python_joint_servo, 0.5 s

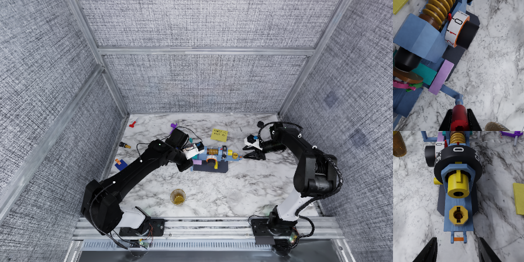R joints -6 100 72 -62 -54 -91, 319 -201 144, 8 79 -60, 100 -9 1, 44. L joints -34 80 66 -50 15 27, 247 83 168, 21 -45 -87, -91 -42 0, 16. Camera -132 55 878, 63 0 -78, 0 -100 0
right.servo_j([-0.106, 1.744, 1.254, -1.088, -0.934, -1.590])
right.gripper.move(0.044)
left.servo_j([-0.589, 1.399, 1.154, -0.873, 0.266, 0.471])
left.gripper.move(0.016)

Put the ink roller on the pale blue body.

left.servo_j([-0.589, 1.404, 1.095, -0.813, 0.266, 0.469])
left.gripper.move(0.001)
